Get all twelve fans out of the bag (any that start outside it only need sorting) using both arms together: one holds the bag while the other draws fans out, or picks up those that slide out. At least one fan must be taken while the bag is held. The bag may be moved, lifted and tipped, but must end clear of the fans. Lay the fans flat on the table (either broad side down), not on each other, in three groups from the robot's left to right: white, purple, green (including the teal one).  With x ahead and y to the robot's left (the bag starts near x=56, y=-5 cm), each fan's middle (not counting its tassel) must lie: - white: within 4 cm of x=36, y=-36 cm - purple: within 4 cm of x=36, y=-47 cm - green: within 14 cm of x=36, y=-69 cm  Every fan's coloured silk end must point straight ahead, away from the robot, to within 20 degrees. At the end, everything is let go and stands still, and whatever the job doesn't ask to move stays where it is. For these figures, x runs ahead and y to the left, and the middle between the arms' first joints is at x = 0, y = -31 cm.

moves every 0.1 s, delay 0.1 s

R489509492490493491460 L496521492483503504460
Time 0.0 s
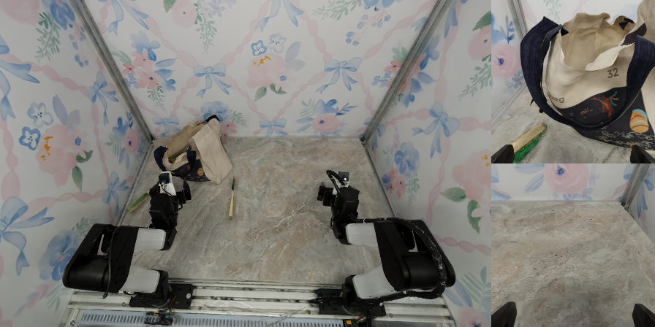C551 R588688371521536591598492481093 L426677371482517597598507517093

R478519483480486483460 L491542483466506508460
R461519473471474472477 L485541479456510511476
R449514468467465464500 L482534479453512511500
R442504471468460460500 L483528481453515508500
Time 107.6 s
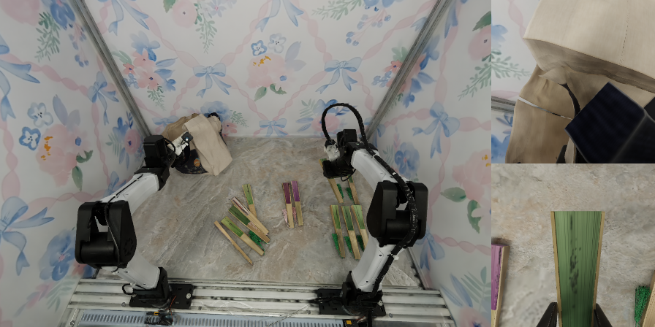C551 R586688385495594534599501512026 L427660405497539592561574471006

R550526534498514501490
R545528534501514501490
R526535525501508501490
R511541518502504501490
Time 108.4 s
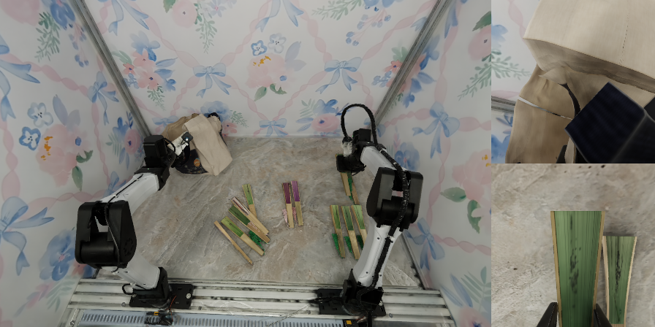C551 R605699399502592539600500496026 L427660405497539592561574471006

R497533492494500502490
R497527494495500502490
R497524495495500502514
R498524495495501502512
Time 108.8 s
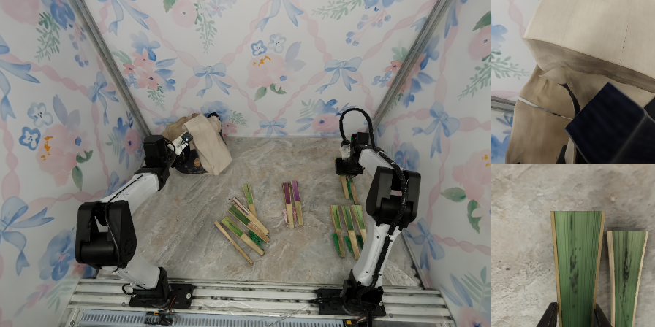C551 R605703398502592538600500496027 L427660405497539592561574471006

R497524494494501502509
R497524494494500502500
R498522494495500502500
R498514495497500502500
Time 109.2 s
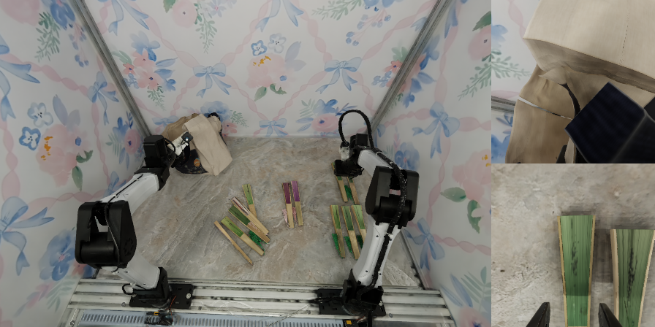C551 R605706397501593536600501495038 L427660405497539592561574471006

R498505497
hold
R499499501
hold
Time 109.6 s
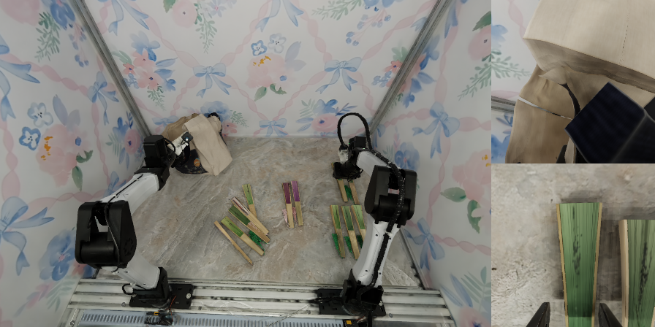C551 R605709396500594534600502495038 L427660405497539592561574471006

hold
R496489493496500500500
R493479486493499501500
R483452484497496500500
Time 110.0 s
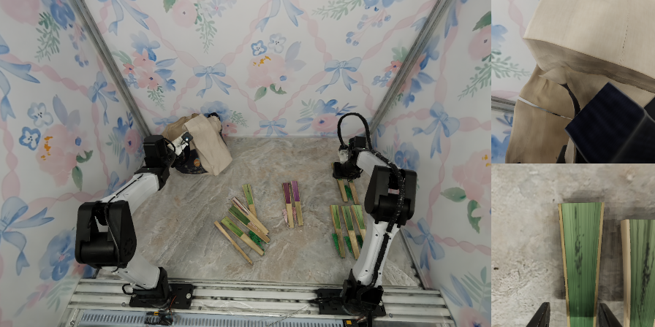C551 R604709395499595532600503495038 L427660405497539592561574471006

R473427486503493499500
R451424478508488498500
R435432471511484498500
R426457456506482499500
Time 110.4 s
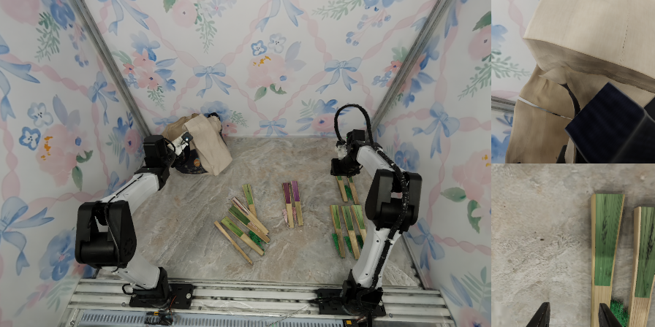C551 R595694390497594533600502502038 L427660405497539592561574471006

R427478449501482499500
R431488448499484499500
R433488447500485499500
R434485448502486499510
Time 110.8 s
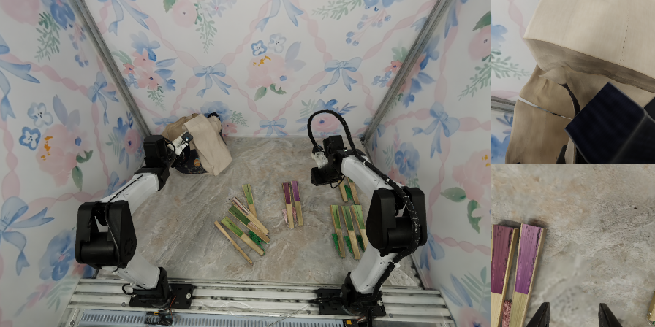C551 R568689374489595531597503524038 L427660405497539592561574471006

R434485448503487499510
R436488450503488499506
R436492450502488499500
R437496452503488499500
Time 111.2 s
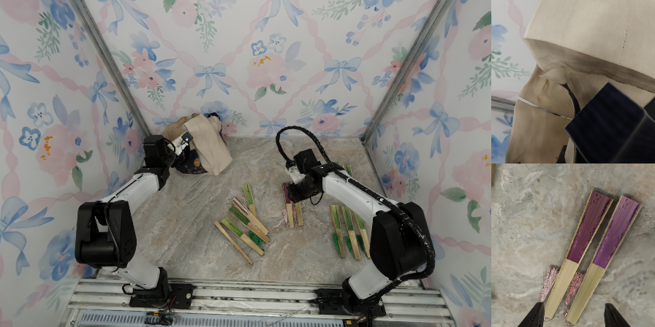C551 R544687357483595527590504543047 L427660405497539592561574471006

R438497452503489499500
R438499453504489500500
R438499455505489500500
R440502458504490500500
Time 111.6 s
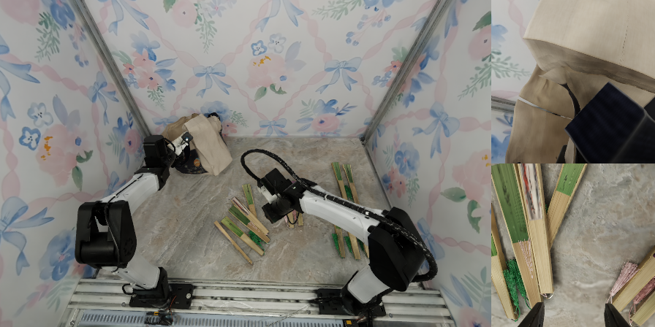C551 R520689339479595523581503559047 L427660405497539592561574471006

R443506460504490499500
R456502475504493499500
R466493488505495501500
R481488502505499502500
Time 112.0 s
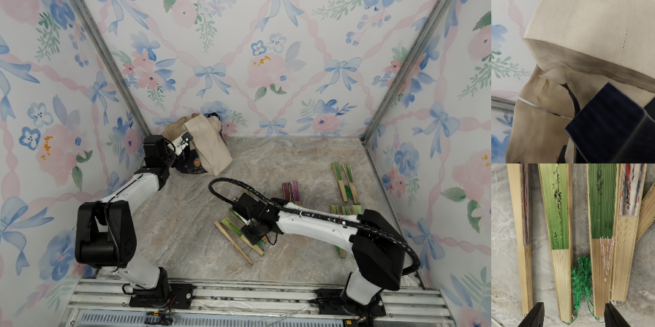C551 R503693324478596519571502571047 L427660405497539592561574471006

R491488507505501502500
R496491507504501501500
R497492506504501501500
R497492506504501501500
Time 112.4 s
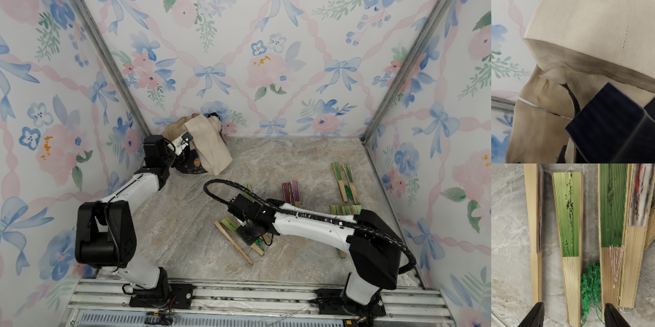C551 R500692324477595520570502571047 L427660405497539592561574471006

R497492506504501501500
R497493505503501501500
R497493503
R498495502
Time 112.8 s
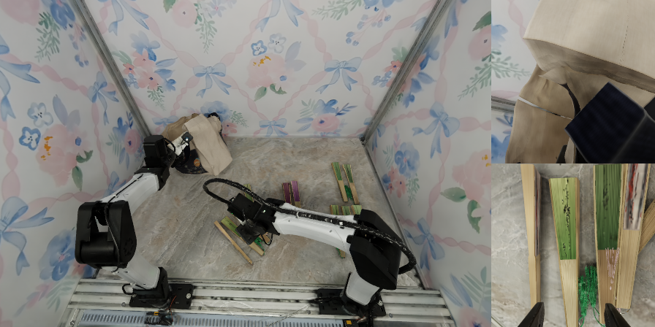C551 R500691326477595522571501570047 L427660405497539592561574471006

R499498500
hold
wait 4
R489512505501498502494
R478525511502496503494
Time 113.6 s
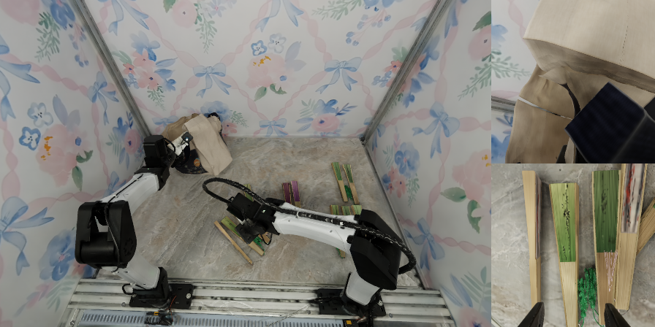C551 R499691326476594524571500570046 L427660405497539592561574471006

R476539512502495502500
R480547510501495501500
R489539505500496500500
R496533501500497499500
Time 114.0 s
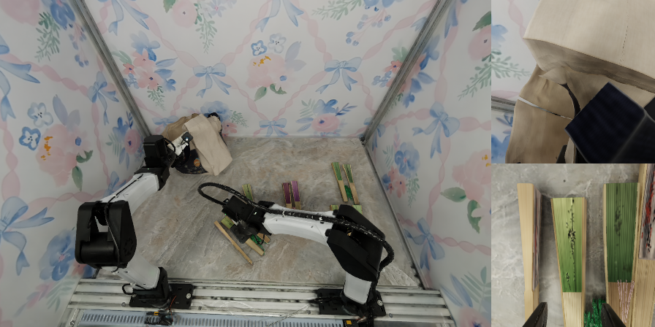C551 R493700330474593525570500571042 L427660405497539592561574471006

R501526499499497499500
R504523497499497498500
R505521496498497497500
R505521497498497497500
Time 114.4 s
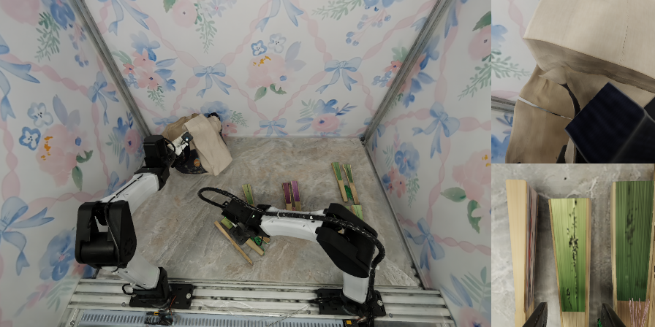C551 R492705330473593525570501572042 L427660405497539592561574471006

R506522496498498497500
R507523495498498497500
R508521495497498497500
R508518495497498496500
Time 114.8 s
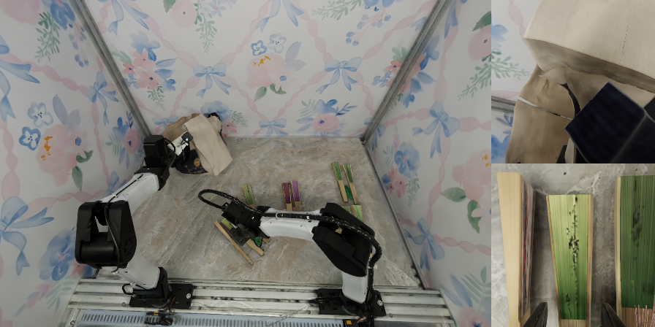C551 R492708330473593525569500572042 L427660405497539592561574471006

R507515495498498497500
R507514495498498497500
R507514496498498497500
R507514495498498497500
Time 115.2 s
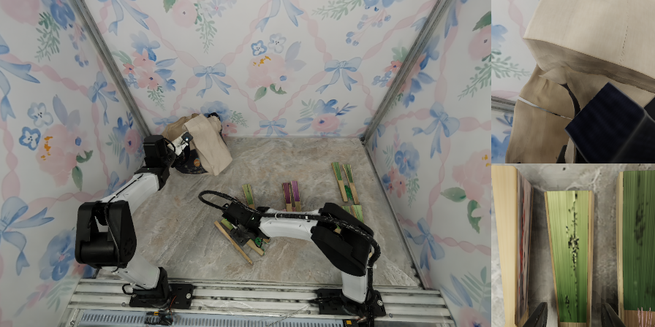C551 R492709330474593525569500572042 L427660405497539592561574471006

R507513495498498497500
R507512496498498497500
R504508497498498498500
R501503499
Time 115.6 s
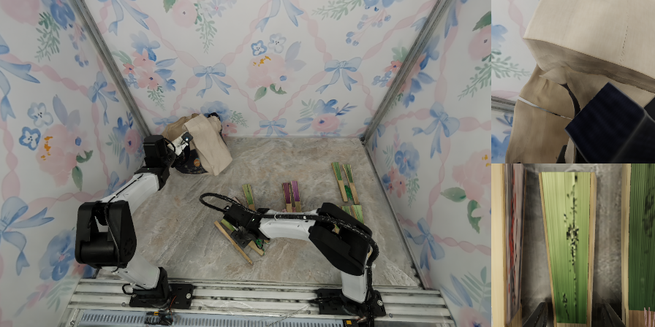C551 R494711329475594524569500573042 L427660405497539592561574471006

R501502500
R501502500
R501502500
hold
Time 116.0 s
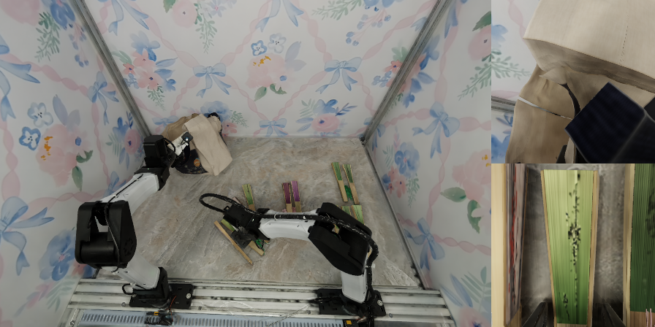C551 R494711329475594523568499573042 L427660405497539592561574471006

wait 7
R501501499499500499469
R501501499499500499469
R502501500500500499482
R502500501501501499482
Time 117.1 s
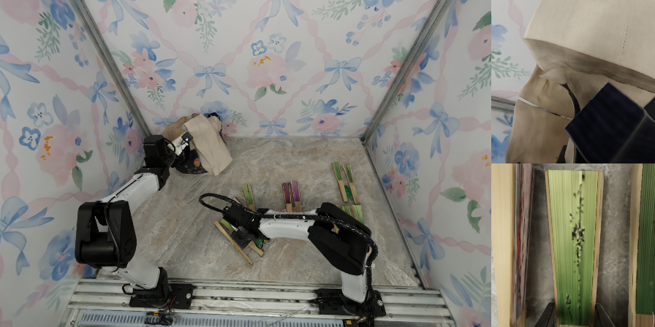C551 R493712328474594522567501574029 L427660405497539592561574471006

R502501501501501499482
R503501501
R504501501
R504501501
R504501501
R503501501
R503501501
R503501501
R503501501
R511490496499501495490
R519479492497501492490
R518458494497501493490
R516438497499501495490
R521428514502505501490
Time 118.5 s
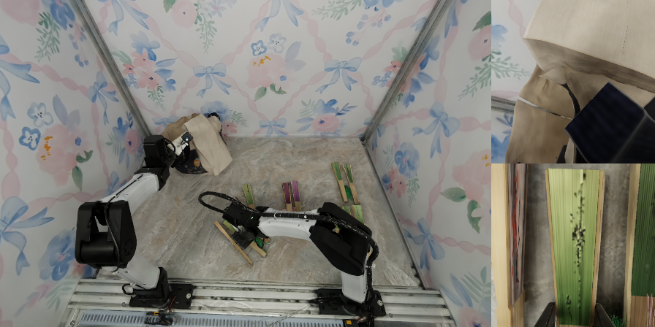C551 R496709326481597518567500574029 L427660405497539592561574471006

R528425532505509507490
R550443548506514507490
R565460554505517505490
R572474552504518503490
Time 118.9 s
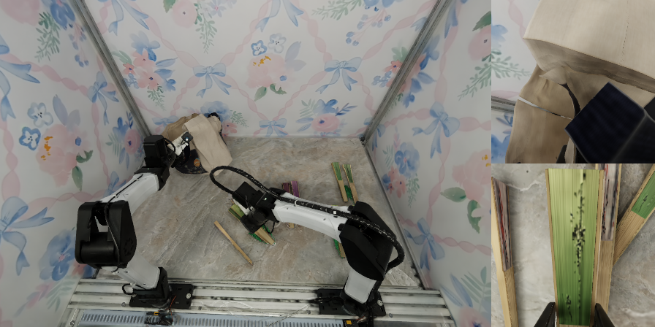C551 R506693337479595521575501566029 L427660405497539592561574471006

R575483547503517501490
R573485544503516501490
R572485544503516501490
R571486545504516502490
